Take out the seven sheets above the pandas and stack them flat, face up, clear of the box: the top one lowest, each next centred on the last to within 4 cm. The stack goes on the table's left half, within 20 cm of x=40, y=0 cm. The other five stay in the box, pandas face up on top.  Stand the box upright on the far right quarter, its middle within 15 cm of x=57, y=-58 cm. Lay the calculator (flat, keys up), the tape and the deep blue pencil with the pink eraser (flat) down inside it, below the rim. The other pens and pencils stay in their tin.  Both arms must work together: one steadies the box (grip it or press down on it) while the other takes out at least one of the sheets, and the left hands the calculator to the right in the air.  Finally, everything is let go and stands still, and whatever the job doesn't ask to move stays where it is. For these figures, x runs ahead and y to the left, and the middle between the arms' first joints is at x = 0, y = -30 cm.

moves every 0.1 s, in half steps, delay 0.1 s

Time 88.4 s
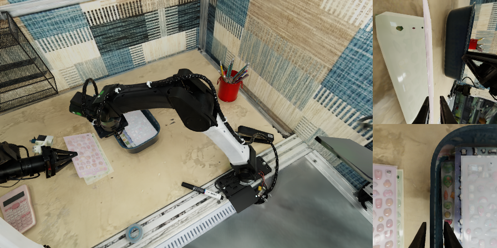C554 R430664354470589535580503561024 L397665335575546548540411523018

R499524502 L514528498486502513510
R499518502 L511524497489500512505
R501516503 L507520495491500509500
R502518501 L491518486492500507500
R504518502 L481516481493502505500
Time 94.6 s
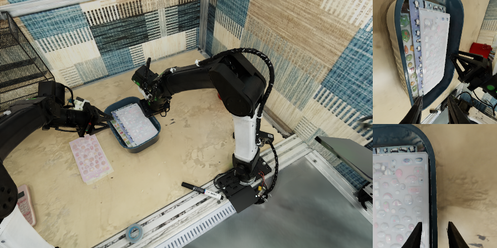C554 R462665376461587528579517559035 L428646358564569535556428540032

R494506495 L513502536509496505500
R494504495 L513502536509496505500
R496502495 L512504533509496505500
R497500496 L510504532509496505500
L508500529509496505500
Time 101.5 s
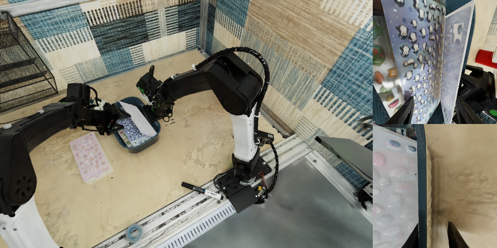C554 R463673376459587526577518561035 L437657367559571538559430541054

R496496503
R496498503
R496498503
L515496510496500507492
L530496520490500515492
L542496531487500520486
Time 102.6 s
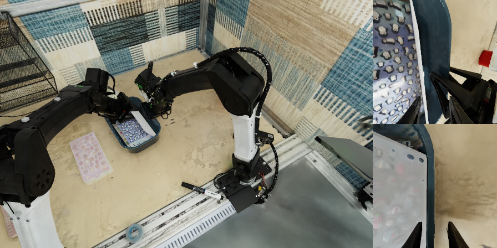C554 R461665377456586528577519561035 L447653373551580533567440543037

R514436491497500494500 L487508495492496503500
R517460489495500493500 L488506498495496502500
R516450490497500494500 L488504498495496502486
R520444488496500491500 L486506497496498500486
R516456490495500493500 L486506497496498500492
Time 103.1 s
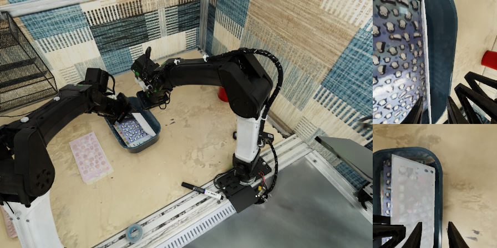C554 R460653377456585528577519561035 L447653372550581532567441545023

R514474491497500494500 L488504498497498501477
R518500487495500493500 L489504499497498501477
R517514489496500491500 L488500501497498501493
R513512493497500494500 L488496501
R510510494497500494500 L482468495
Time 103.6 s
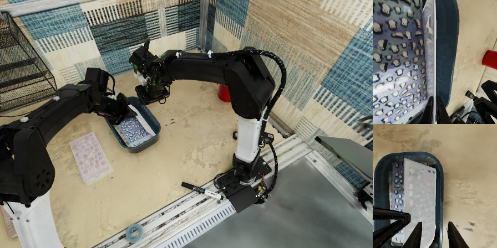C554 R461648377456586528577519561035 L447652372550581531567441545005

R509510496 L476444490
R506508497 L469422486
R503506499 L472434485
R500504500 L459434470
L448436453
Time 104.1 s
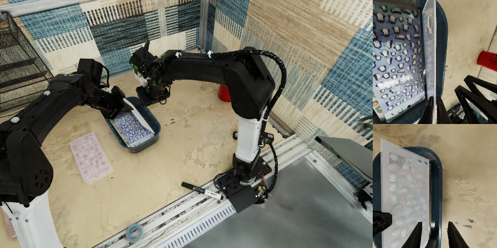C554 R462649376458587526577518561035 L443644371549582531567442547005

L437430447
L430440439507502495496
L432460431510504489496
L434482423508506484496
L456488450509508487496
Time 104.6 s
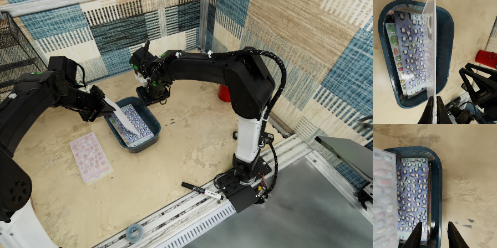C554 R462649376458587526577518561035 L429636360550581532565441549005

L459488458515510483496
L456486455522510480496
L448486439524510476496
L459478458522508480496
R475502487502500496500 L459474463526510480496
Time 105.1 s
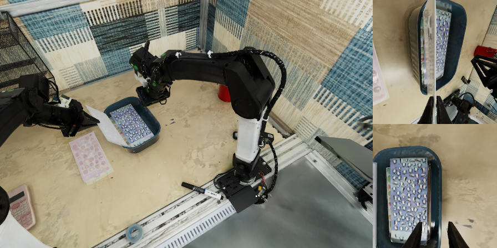C554 R462649376458587526577518561035 L417638350558573536558432546005

R451502472505500496500 L457482457526510480496
R433502460505502494500 L451488438525510474496
R455504470505504494500 L462484451522508480496
R460504477506508492495 L469492452522510480496
R459502479507510490495 L472504449524512476496
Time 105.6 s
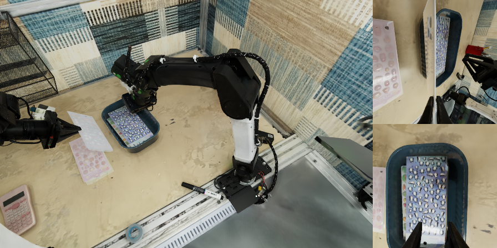C554 R451650368459587526575516564034 L406639344564565542552424539005

R446502474508510489500 L464516439524512472496
R463504476507506490500 L473512452519508476496
R467508476506508489500 L487536464516508477496
R468510479506510488500 L500558473516510474496
R453508478508510489500 L500572475515508472496
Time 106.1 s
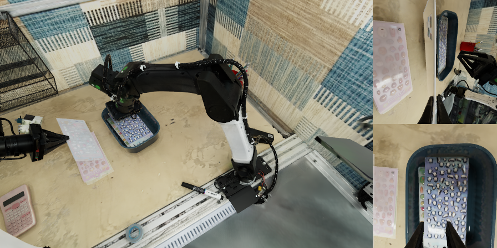C554 R439650362463588530576510564030 L400644337571553545546415527005

R466510475508506489500 L494558481513504475496
R483522480506506489494 L494544486513502484496
R495528493505508491494 L497530492514502489496
R496530500504508493500 L500530491512500490496
R491528500505506496500 L501534489508498489496
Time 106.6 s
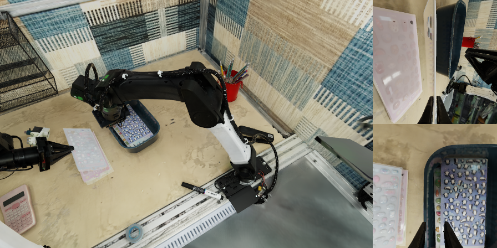C554 R432653357467589532577506564025 L398654335576548545541412524005

R490522497504504497500 L501530489506498489496
R489516499504504500500 L499524493506498489496
R488512501504504500500 L499520493506498489496
R487510502504506500500 L500518491504496488496
R487510502504504500500 L501522489502498492496
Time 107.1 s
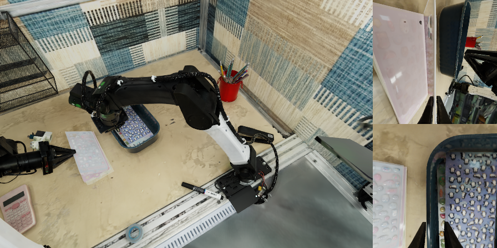C554 R430658355469590532577504563025 L397659335576546546540411522005

R489512503504504500500 L501526489501498494496
R495510504504504500500 L501526489
R496506507504504500500 L502522488
R496502507504504500500 L500520487
R498502508504504500500 L500518487
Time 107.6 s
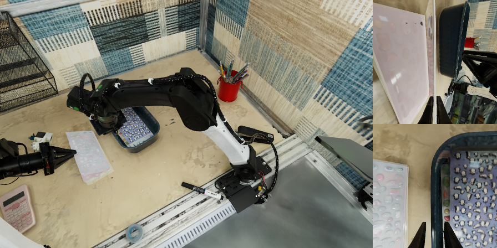C554 R429659354469590532577504563025 L397660335577544547539410521005

R498502508 L500518487
R501502507 L500518487
R499502506 L502516488
R498502504 L503512490
L505506496
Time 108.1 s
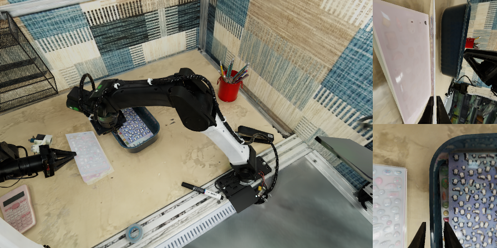C554 R429660355470589534578503562025 L397662334577543548537410521005

hold
hold
hold
R500518504499496502500 L491502491
R500536509499492502500 L481502485
R503544508500492500500 L486506488497500501514
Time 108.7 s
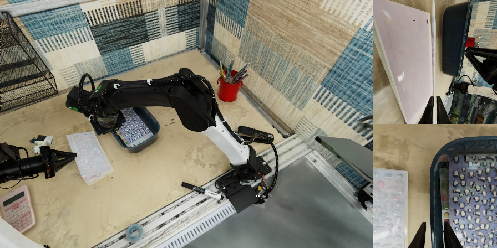C554 R428660355468588535578504562025 L397664333577543547537410521004

R509544505499492497500 L493504496495500504506
R505534503498494499500 L503500504495500506512
R505534503498494499500 L504498509497500505505
R508528502497496496500 L510498512497498505515
R509524500497496496500 L512496515498500508510
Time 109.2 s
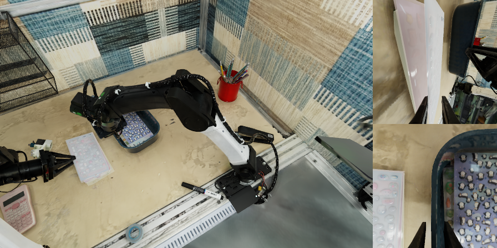C554 R427665356467588535577504564025 L396667332576547545540412525023

R511520501496496495500 L509490514499498506505
R512518502496496495500 L502480514
R515520501497496494500 L489476508505498503500
R513520500497496494500 L483474502505498503500
R513516500497496494500 L479474498505498503500
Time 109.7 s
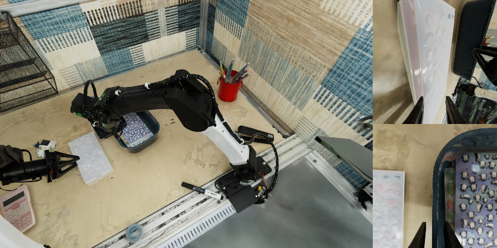C554 R427666355466588535577504564025 L397670332575549544541413527028

R509510500 L477476497506498501500
R504506500 L476476499506500501500
R504504497 L479480498
L481484497
L487486495
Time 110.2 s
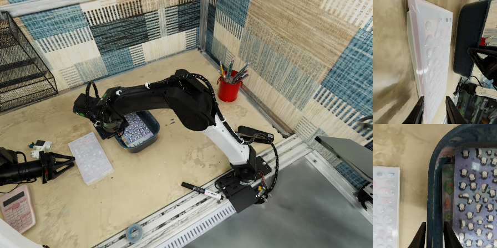C554 R428668356467589533576503565025 L394668330574550545543413525028

L492486498
L494484503
L495484506
L494484508
L495484506
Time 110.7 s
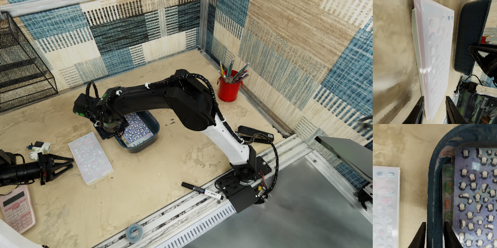C554 R428668356467589533576503565025 L393668329575550544543413525028

L495486506
L498490504
L499494502
L501494503
L499496502
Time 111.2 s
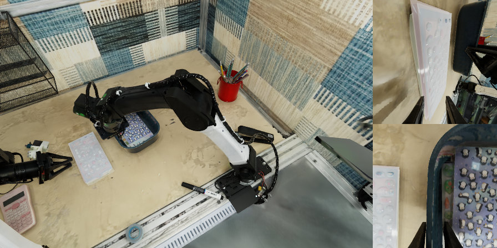C554 R429668356468589533576503565025 L392667330575550544543413525028

L499496502
L499496502
L501496503
L501496503
hold
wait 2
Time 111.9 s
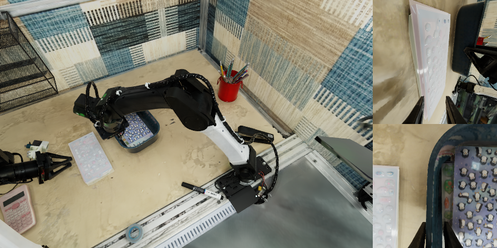C554 R429668356468589533576503565025 L392667330575549545542413525028

R499500502500502500525
R500500500500500500525
R499500502500500500514
hold
hold
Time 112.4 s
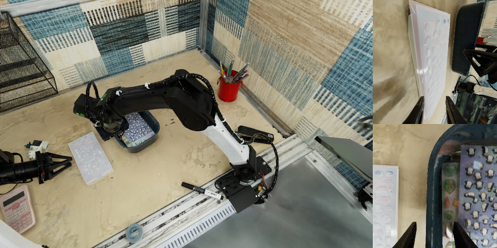C554 R429668356468589533576503565049 L392667330575549545542413525028

hold
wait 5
R498468499502500501487
R498438499502500501487
R497438501501500503492
R495422504500502504508
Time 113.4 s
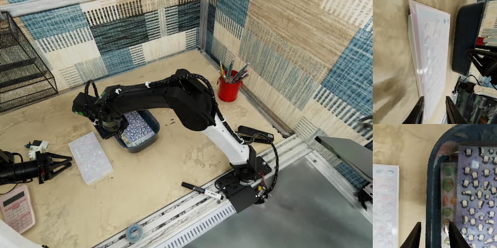C554 R429665356469589533576503565037 L392667330575549545542413525028

R504414502502502501508
R526416516500500504506 L503470506497498505500
R549432532 L510442512495496509500
R569454536496500503500 L513424514494494512500
R575458546495500509500 L519418516491496513500
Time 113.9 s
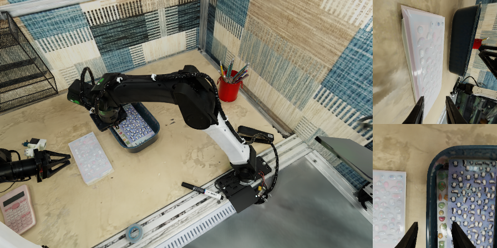C554 R432656358469589533576503564045 L392662331573550546543413525028

R568458542494496515500 L519426515485494512500
R559462538494494520500 L519436512481494510500
R551462540494492524500 L529446517478492511500
R549466541496492525500 L540452527478492511500
R546466537496490525500 L544460532480492512500
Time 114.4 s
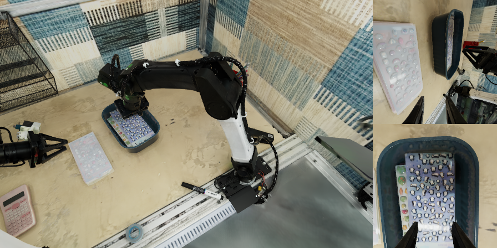C554 R449655368469591528579508561045 L397645335568556546549417528028

R537484533499490524500 L547478545481490515505
R528502528500490522500 L547494554485488517505
R522514523501490521500 L545504557486488518500
R504530513504490518500 L544508563492488516500
R487538504506490519500 L540506570497486514500
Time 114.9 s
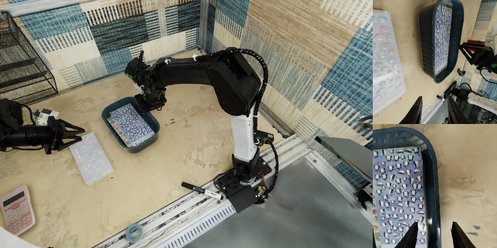C554 R462662376466591524579514559045 L412641343565565539553424538032

R475540500509490518500 L539508572498488512500
R471518503509492518500 L543516574499488511500
R472500506508494515500 L542524576500490509500
R476490503506494514500 L539536572498490508500
R479490501503494511500 L522532557499490506500
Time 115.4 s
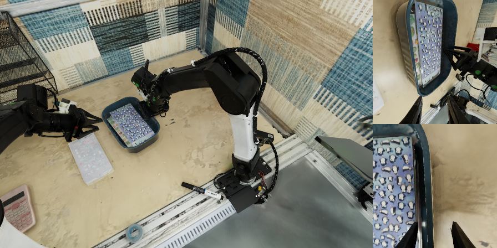C554 R461668377461589525577516561045 L424642353563567539554426540032

R486492497503494508500 L513530552503490508500
R488492496502494505500 L509526548504492509500
R491494495502496505500 L514530546503494508500
R494496495 L514532543503494508500
R496494495 L511528540503494506500
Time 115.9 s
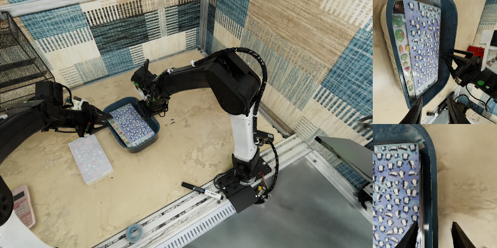C554 R459668377459587525576518563045 L429645358562568540554427541032

R496492498 L506524537503494506500
R496492498 L505524534503494506500
R497492501 L506524532503496508500
R499492502 L506524532503496508500
R499492502 L504522531503496506500
